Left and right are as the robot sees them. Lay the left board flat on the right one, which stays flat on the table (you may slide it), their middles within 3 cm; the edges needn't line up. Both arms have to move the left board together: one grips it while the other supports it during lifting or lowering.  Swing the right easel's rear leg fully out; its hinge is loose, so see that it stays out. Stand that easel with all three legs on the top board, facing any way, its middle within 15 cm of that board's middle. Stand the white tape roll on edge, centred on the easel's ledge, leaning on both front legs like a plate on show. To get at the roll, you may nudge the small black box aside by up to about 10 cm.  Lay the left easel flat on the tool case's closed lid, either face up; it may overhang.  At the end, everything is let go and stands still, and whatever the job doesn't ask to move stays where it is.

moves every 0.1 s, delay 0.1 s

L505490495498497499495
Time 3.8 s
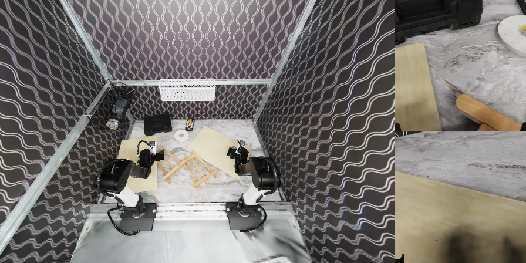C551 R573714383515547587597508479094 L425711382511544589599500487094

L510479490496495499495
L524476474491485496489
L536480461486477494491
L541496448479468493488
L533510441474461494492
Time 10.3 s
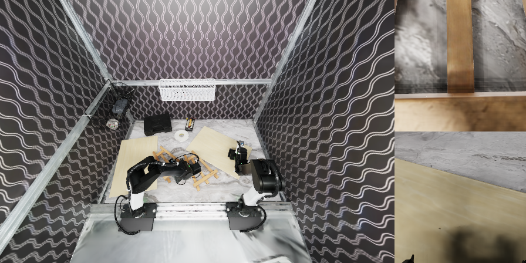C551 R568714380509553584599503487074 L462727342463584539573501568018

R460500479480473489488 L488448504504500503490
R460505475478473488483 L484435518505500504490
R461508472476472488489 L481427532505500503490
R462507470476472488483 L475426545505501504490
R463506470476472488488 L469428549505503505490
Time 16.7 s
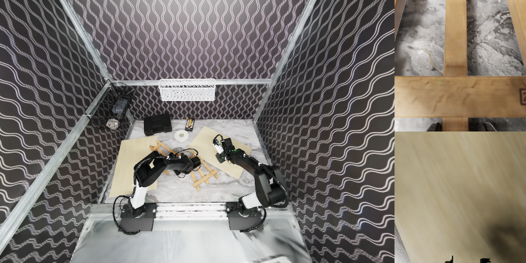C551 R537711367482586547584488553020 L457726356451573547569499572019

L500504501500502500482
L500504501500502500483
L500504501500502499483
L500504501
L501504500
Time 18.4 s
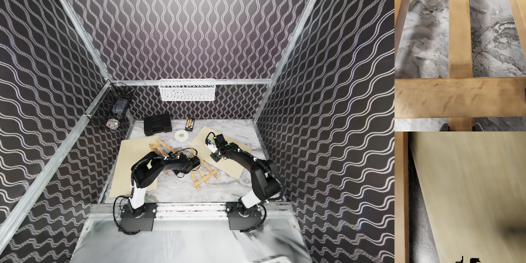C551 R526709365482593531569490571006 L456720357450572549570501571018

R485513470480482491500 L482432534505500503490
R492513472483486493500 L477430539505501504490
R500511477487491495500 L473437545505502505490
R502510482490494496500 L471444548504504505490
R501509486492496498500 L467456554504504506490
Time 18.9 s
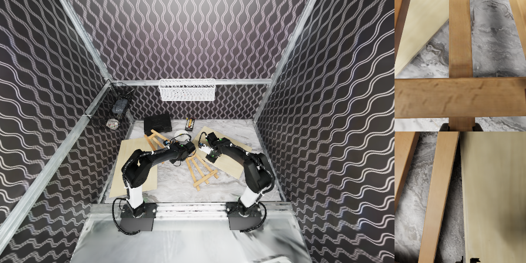C551 R521710359485598516558495581006 L448704371450573547568500573018

R501508489494497498500 L466464560505504505490
R501508489494497499500 L467471567507504504490
R500508490494497499500 L469478571507505503490
R500507491495498499500 L471485574506505503490
R500505494497498499500 L473486574506505502490
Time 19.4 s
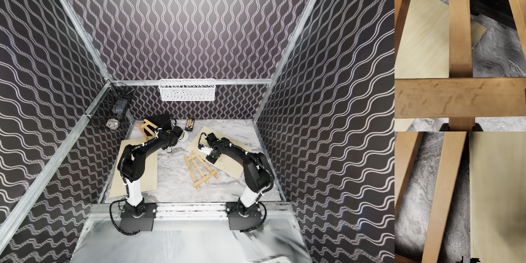C551 R521711357486598511556498583006 L431700393446571546568504573018

R500502497 L475485574507505500490
L476484572508505500490
L480488565508504499490
L484493557507504499490
L490500546507503498490
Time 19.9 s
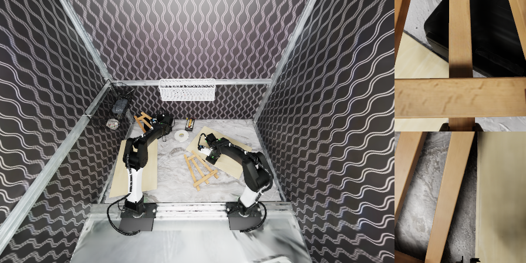C551 R521712357486599510555499583006 L418703416447571546569505572018

L494504539507503498490
L499502532507502497490
L501498528507502496490
L503495523507501495490
L504496517505501495490
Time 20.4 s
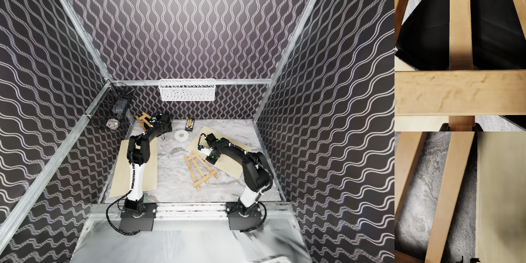C551 R521712357486599510555499583006 L415710423449573545570505571018

L505496514504501496490
L505496512504501497490
L505496510504501497490
L505496509503501497490
L505496509503501497490
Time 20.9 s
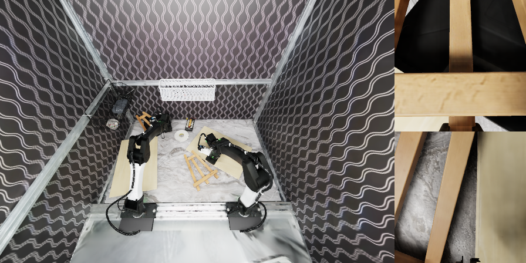C551 R521712357486599510555499583006 L415710424450574546571503571018

L505496509503501497490
L505497507503500498490
L504497505
L503497504
L502497503
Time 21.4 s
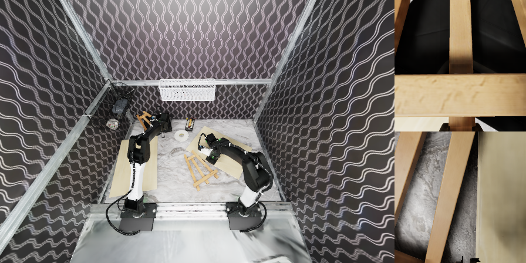C551 R521712356487599510555499583006 L416710426452574547571501570018

L502497502
L501497502
L501497502
L500497502
L500497501
L500497501
L500497501
L499498501
L499498501
L499498501
L499498500
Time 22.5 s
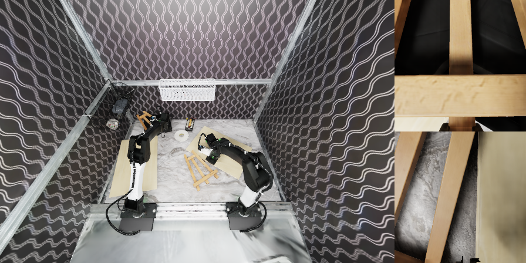C551 R521712356486599510555499583006 L416710427452574548571500571018

L499498500
L499498500
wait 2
R499503500 L499499500500500501523
R499506501 L499500500500500501523
R499512502 L500500499500500500529
R498517502 L501503497498501499511
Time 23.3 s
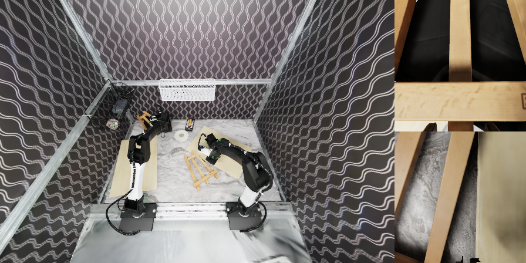C551 R521713357486598511555499583006 L415709428451572549570499571044

R499521502 L506497491497501499506
R499522502 L511491486497501499500
R498520503 L520484480496505499500
R498518504 L528476475495508499500
R498517504 L539477474493519498507
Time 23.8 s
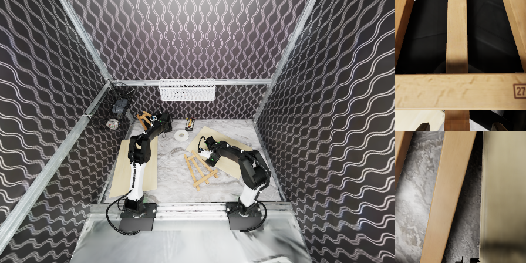C551 R521721356487599510555499583006 L419707426452572549572500570050

R498516504 L545483477490528498507
R498516503 L550496480486537498507
R498515503 L556504484485543498500
R499513503 L560509485484547497506
R499512503 L563507484484550497505
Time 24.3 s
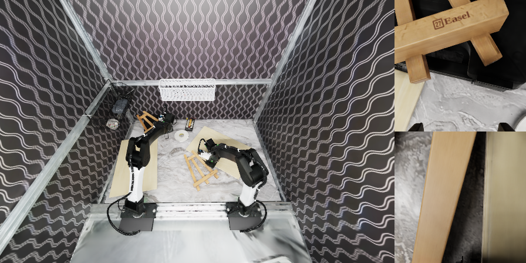C551 R521726357487599510555499583006 L436704420471579555592507538061

R499508502 L564503485485551496507
R499506501 L565501484486551496505
R499504501 L565499483486551496506
R500503501 L566502482485551496500
R500503500 L558513479483546497500
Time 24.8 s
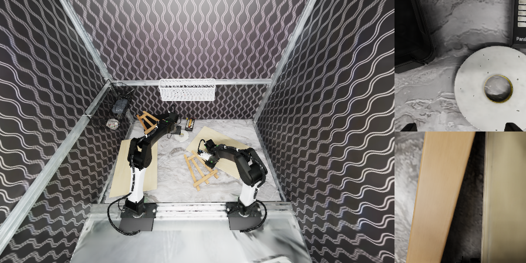C551 R520728357486598511555498583006 L458701420503585553598507483071

R500503500 L549524475482541499500
R500503500 L531526473483529500500
R500502500 L518521476486519499500
R500502500 L510514480490512498500
R500502500 L508511485492508498500
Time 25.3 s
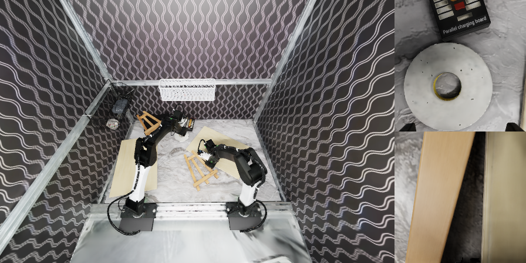C551 R520728357486598511555499583006 L468704417516590541589505454071

R500502500 L507510487493506497500
R500502500 L507509487493505497500
R500502500 L506509490494504497500
L504508493496503498500
R500502500 L502506496497501499500
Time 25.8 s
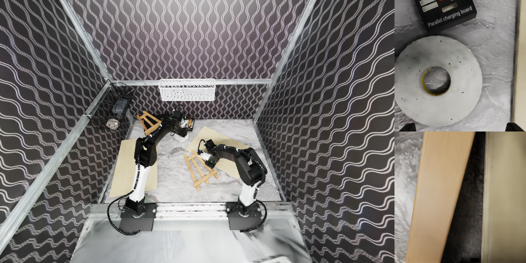C551 R520728357486598511555499583006 L470706414520591535586501449071

R500502500 L501504498
R500502500 L500502499
R500502500
hold
R500502500
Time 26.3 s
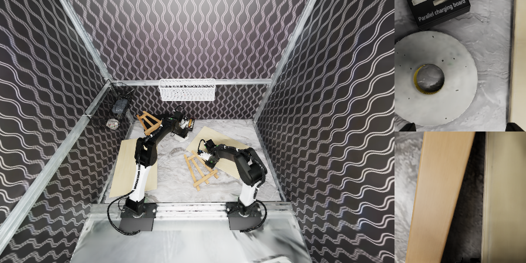C551 R520728357486598511555499583006 L470707413520592534586500449071

R501502501
R503501503
R506500509
R509500514
R515499524
R521499531502500499500
R525499537503500498500
R500500500500500500500
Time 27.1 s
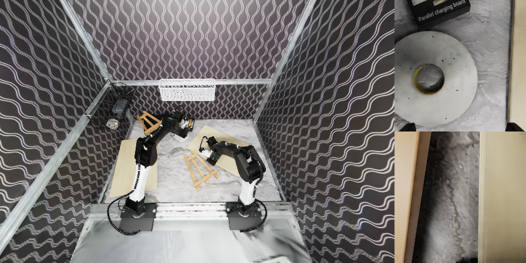C551 R523728363485598509557501582005 L470707413520592534586500449071

R500500500
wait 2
R499499499
R499498499
R499496500
R499494500
R502494504
R504494508
R509494517500500501500
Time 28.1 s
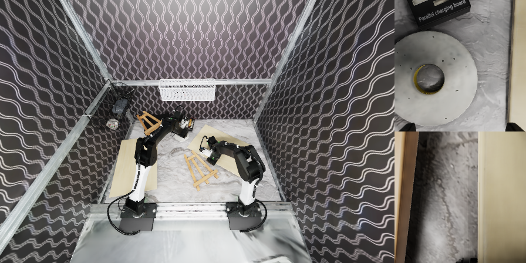C551 R523728363486599509557501582005 L470707413520592534586499449071

R515494526502500501500
R520494534503500500500
R522494537504499499500
R522493537504499498500
R523493535504498498500
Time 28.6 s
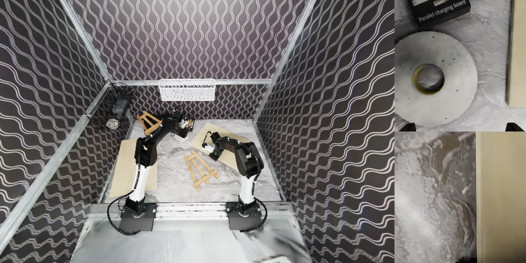C551 R529728373484598510558501581005 L470707413521592534586499449071

R519494527503498498500
R515494520503498499500
R507488509
R502482501500498500500
R498470495
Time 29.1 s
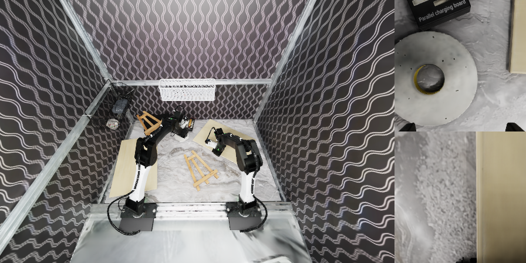C551 R534727380486598511558499582005 L470707413521592534586499449071

R495459490499498501500
R488446485501493500505
R481433483503489500505
R469428481507479498512
R464429479509471496509
